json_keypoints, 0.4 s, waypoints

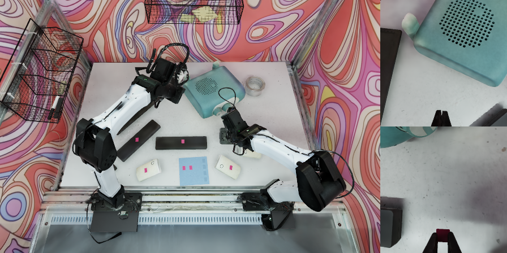R 268 -150 72, 44 16 -88, 6 -99 -15, 10. L 409 55 193, 47 -35 -81, -56 -83 3, 0. Camera -142 -2 945, 46 1 -89, 0 -100 -1
{"right": {"points": [214.6, -168.9, 178.3, 267.0, -134.9, 74.7, 268.8, -165.0, 70.2]}, "left": {"points": [352.2, 96.1, 289.9, 403.4, 46.3, 193.0, 414.7, 62.8, 192.5]}}

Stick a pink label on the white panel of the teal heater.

{"right": {"points": [243.3, -211.3, 184.0, 322.7, -164.2, 106.8, 326.5, -183.2, 101.7]}, "left": {"points": [365.5, 60.0, 278.9, 412.2, 10.5, 179.5, 423.9, 26.7, 179.0]}}
